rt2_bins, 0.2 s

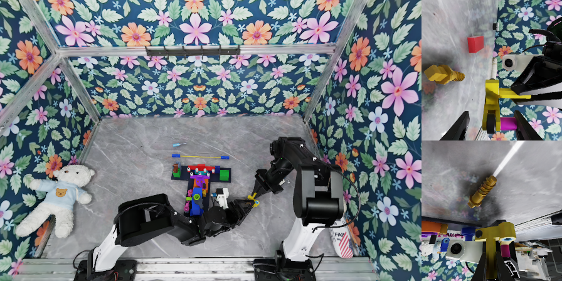R 237 -228 100, -32 55 -77, -86 -50 0, 10. L 204 -203 70, 50 -85 -20, 10 -17 98, 51. Camera -119 -67 883, 62 1 -78, 0 -100 -1

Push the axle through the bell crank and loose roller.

0 128 128 128 128 128 128 255 128 128 128 127 127 128 112
